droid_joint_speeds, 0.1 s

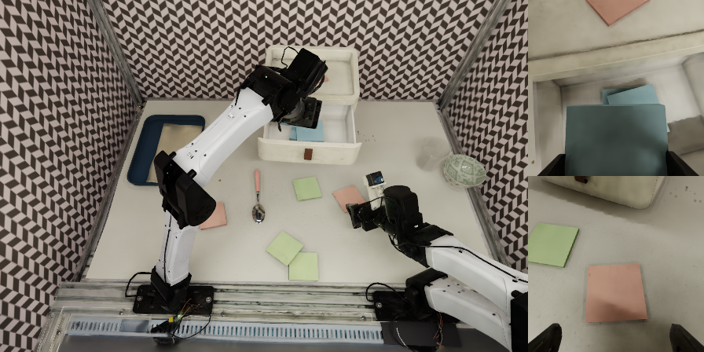R joints 25 52 13 2 4 2, 258 -198 68, 75 27 -61, 35 -94 1, 85. L joints -45 116 131 -70 -17 -25, 391 -1 279, 60 -17 -78, -24 -97 3, 75. Camera -198 47 859, 57 4 -82, 3 -100 -2

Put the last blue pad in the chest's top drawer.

[-0.07, 0.29, -0.18, 0.42, -0.07, -0.04, 0.10, -0.04, 0.21, 0.26, -0.06, -0.07, -0.05, 0.63]
